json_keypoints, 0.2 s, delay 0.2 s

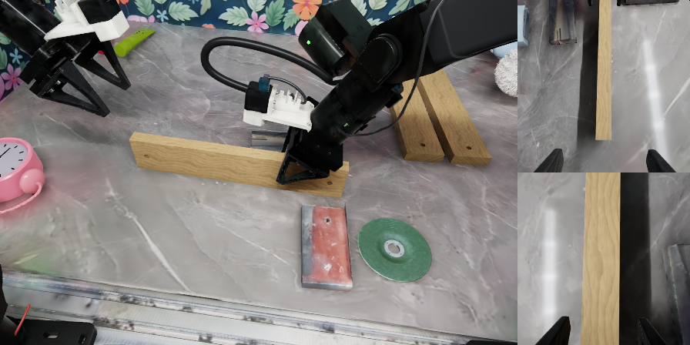R 265 -8 47, 6 50 -86, 99 -13 0, 50. L 298 242 137, -9 -66 -75, -99 14 0, 63. Camera -104 28 419, 69 1 -73, 4 -100 2
{"right": {"points": [257.1, -68.4, 149.9, 230.3, -3.6, 46.6, 299.3, -12.5, 46.5]}, "left": {"points": [309.6, 321.0, 226.5, 257.1, 247.5, 137.2, 339.6, 236.1, 136.9]}}

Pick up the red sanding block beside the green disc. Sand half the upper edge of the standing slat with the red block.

{"right": {"points": [255.7, -71.7, 145.3, 228.7, -11.0, 39.3, 298.5, -21.1, 39.2]}, "left": {"points": [310.0, 321.1, 226.4, 258.4, 247.6, 136.8, 340.0, 236.3, 136.9]}}
